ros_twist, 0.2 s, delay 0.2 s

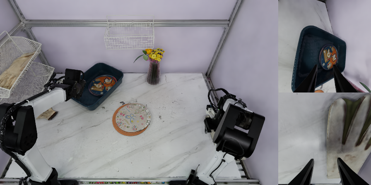R 267 -454 36, 0 0 -100, 5 -100 0, 55. L 483 269 149, 71 18 -68, 69 -33 64, 37. Camera -129 -74 824, 64 1 -76, 0 -100 0

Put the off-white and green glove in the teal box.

right_twist: {linear: {x: -0.002, y: -0.003, z: -0.018}, angular: {x: 0.00, y: 0.00, z: 0.00}}
right_gripper: {position: 0.056}
left_twist: {linear: {x: -0.114, y: 0.062, z: 0.034}, angular: {x: -0.07, y: 0.01, z: 0.10}}
left_gripper: {position: 0.049}
